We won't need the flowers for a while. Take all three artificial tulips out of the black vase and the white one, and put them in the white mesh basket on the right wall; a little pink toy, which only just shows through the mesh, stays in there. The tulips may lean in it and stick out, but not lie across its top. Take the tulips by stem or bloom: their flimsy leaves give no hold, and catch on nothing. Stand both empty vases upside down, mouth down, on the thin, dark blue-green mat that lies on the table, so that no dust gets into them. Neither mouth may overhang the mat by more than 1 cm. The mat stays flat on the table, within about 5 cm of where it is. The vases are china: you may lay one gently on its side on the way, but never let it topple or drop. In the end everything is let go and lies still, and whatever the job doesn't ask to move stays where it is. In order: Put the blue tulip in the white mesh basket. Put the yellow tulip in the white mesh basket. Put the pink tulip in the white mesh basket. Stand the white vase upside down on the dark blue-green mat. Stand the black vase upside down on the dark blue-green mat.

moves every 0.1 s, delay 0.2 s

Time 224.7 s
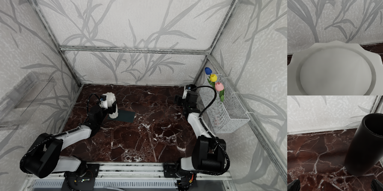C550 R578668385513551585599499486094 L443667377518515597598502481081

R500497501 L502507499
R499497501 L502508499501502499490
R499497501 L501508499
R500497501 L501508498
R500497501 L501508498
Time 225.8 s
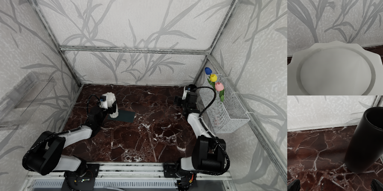C550 R578669385513552584599499486094 L443667378519511598598501481081

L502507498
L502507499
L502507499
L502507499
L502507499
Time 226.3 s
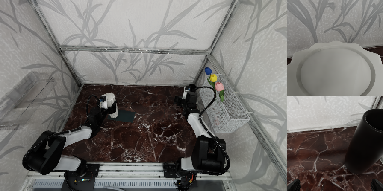C550 R578669385513551585599499486094 L443667378519510598598501481081

L501507499
L501506499
L501506499
L501506499
L500506499
L500506499
L500506499
L500506499
L500506499
L500506499
L500506499
R501499502500504500500 L500504500499500500514
R502499504501509499500 L500503500500500500514
R504499508502516498500 L500502500500500500512
R504499511503521498500 L498491502504498499500
R508499514504525498500 L494482492506497499500
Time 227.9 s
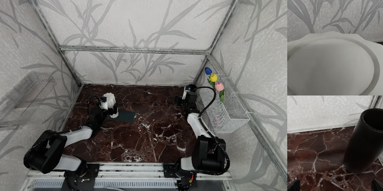C550 R578668385518551584598498481094 L444672377521516596598501478093

R512496515505528497500 L491480482507497499500
R515490515507530497500 L488475469508497498500
R515488514508530496500 L488470463508497498500
R515489512507528497500 L487463462508497498500
R514491509506525497500 L486461466508496498500
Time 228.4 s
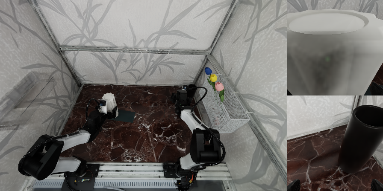C550 R579671390542548577589495455094 L442673368523518596597501476093

R512492506505521497500 L485467471506495499500
R510495502503518497500 L487477477504494500500
R508498503502520497500 L489486487502494501500
R508500505501524497500 L490491495502494501500
R508501507501527497500 L490490500503494500500
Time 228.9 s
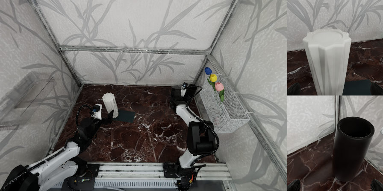C550 R581668393560541569576498435094 L440664356525513596597500475093

R509503504500528496500 L491486502505494499500
R509504497499522496500 L492483502506495499500
R509505494498521495500 L492481502507495498500
R509504494498521495500 L493482502507496498500
R507503498498520495500 L495483502506497498500
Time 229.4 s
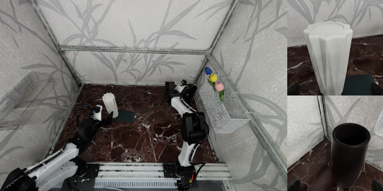C550 R583667398576538553557501418094 L439666355523516596597501477093

R506505497497520495500 L497486502505498499500
R506507494496521494500 L499490501504499499500
R505506492495518494500 L500492501
R504507487494512494500 L501495501
R504507483492508494500 L501497500
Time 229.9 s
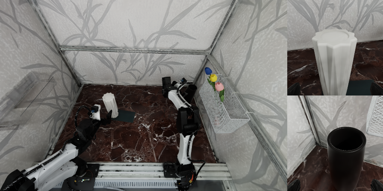C550 R584667403586535537538507408094 L437663356520511597598501480093

R503503485493505494500
R502502489493504494500
R501501492494503494500
R501501494494502495500
R500503495495501496500
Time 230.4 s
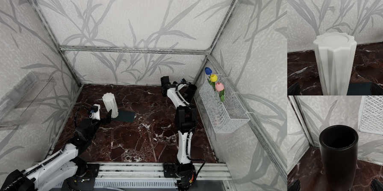C550 R585667400588535531532503405094 L437662356520510598598501480093

R501502497497500498500
hold
hold
hold
R509501503
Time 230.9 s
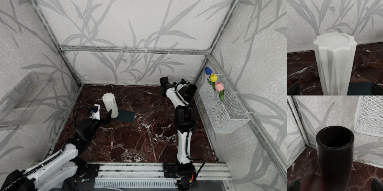C550 R585668399590533529531499405094 L437662356520510598598501480093

R517501506
R527501509
R533498512
R527497510
R523497512502498502500
R517499512501497503500
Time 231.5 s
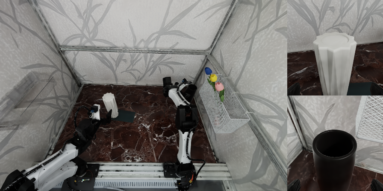C550 R593668400591531527530496405094 L438662356520510598598501480093

R517501512501497503500
R513502511501497504500
R514502511502497504500
R513503511502497504500
R511503512502497503500
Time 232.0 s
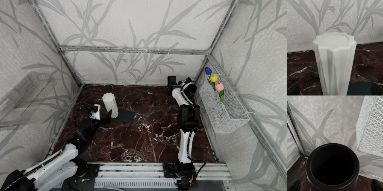C550 R598667402591531527530496405094 L438662356520510598598501480093

R511504511502497503500
R511504511502497503500
R511504511502497504500
R510505510502497504500
R507505510502497504500
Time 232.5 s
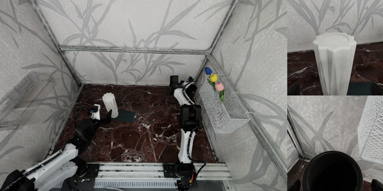C550 R601667403591530527530496405094 L438662356520510598598501480093

R504503509502497503500
R503502509502497503500
R503501508503497503500
R503501508503497504500
R503501507503498503500
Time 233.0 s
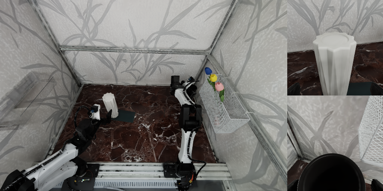C550 R603668404591531528531495405094 L438662356520510598598501480093

R502501505502499502460
R500500503501499501460
R499498502501499501475
R499498502501500501477
R499499501501500501477
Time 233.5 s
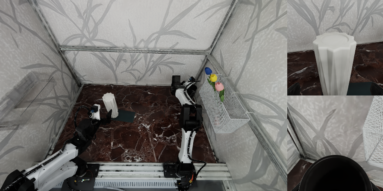C550 R604669405590533529532497405074 L438662356520510598598501480093

R499499501501500500477
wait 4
R497484500
R496470499
R492456498502499501490
R491444494504499500490
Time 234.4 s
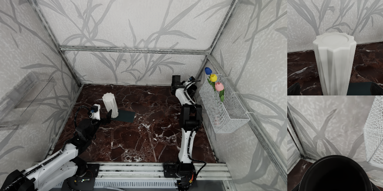C550 R603668406589534530533496406074 L438662356520510598598501480093

R489432491507500499490
R490436490508501497490
R480441485513496499490
R470449479517491502490
R475451479517493502490
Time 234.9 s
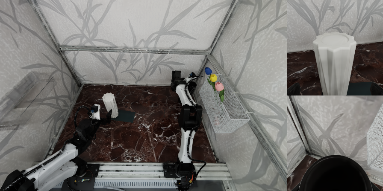C550 R599661407586539534538496408074 L438662356520510598598501480093

R470442481523491503490 L506498498499500495500
R468436486530489504490 L511496495498500491500
R464440481532487507490 L519492492497499484500
R459440481532485508490 L520491490496497478500
R458439486534486511490 L520491490494495475500
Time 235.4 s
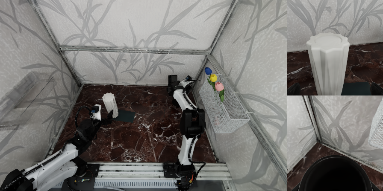C550 R586664400575544549553504415074 L442660354524509597597495477093

R458439488536486513490 L518492491493493473500
R459441489536488517490 L517493493493492473500
R460442489536489520490 L517495494492492473500
R462441490536491523490 L516497496492492473500
R462441490536492526490 L517495497493492472500
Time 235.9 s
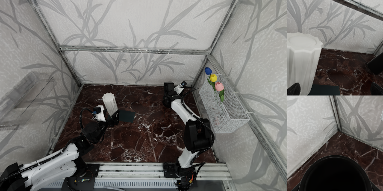C550 R569663394556544570567526430074 L455655348527508596590464477093

R464441490536494528490 L518495499493493472500
R464441490535495530490 L519494501494493472500
R465441491535495531490 L519492503494493471500
R465440491535495533490 L520492503495493471500
R465440491535495534490 L521492504495494470500
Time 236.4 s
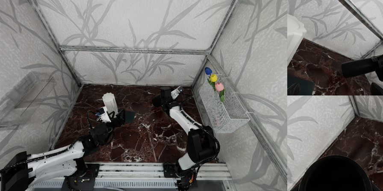C550 R554664389538544581564551443074 L466653346527509596575436484093

R465438491535495535490 L521493505495494471500
R464435492536495536490 L521494507495494471500
R463434492536495537490 L522494507495494471500
R474431497533497531490 L513497505496495479500
R474430496533497533490 L514498504496496479500
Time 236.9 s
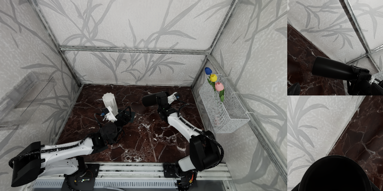C550 R540667384520541589551573454074 L477650347526506596550414492093

R484428499531499528490 L506500504497496485500
R479429495532498531490 L513500505496496482500
R484428497530499527490 L508503504497497488500
R488428499529500524490 L505504503498497492500
R494427501527501521490 L499506502499497496500
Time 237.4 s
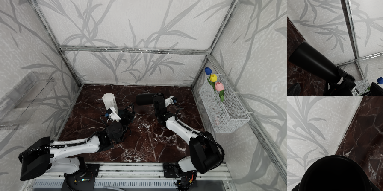C550 R532667382511536593539584462074 L484647348526505597531405496093

R498427502526502519490 L498506502499497498500
R499430501525501518490 L499507502
R490431497527499523490 L507506502497498495500
R483433495528498526490 L513504503497498490500
R479442494527496526490 L516500503497499487500
